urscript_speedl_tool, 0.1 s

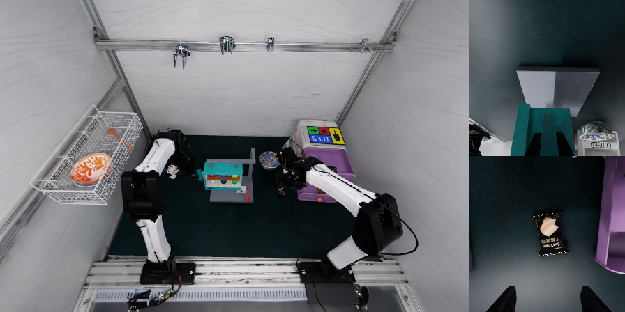R 240 731 449, 4 94 33, 100 -3 -5, 57. L -164 721 487, 42 91 -2, 0 2 100, 10. Camera 865, 1 76 64, 100 -1 0

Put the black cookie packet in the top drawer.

speedl(in_tool([0.050, 0.002, 0.102, 0.15, 0.02, -0.17]), a=5) # right
rq_move(78) # right
speedl(in_tool([0.000, 0.000, 0.000, 0.00, 0.00, 0.00]), a=5) # left
rq_move(255) # left
